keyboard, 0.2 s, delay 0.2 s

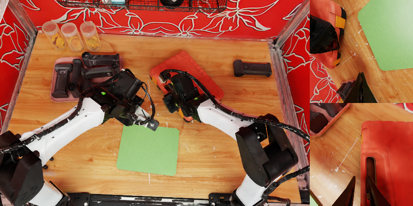R 69 805 395, -33 79 52, 81 -4 58, 29. L -49 752 308, 32 91 26, -52 39 -76, 4. Camera 852, 1 91 41, 100 -2 0

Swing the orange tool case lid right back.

R> f1 x1 L> x1
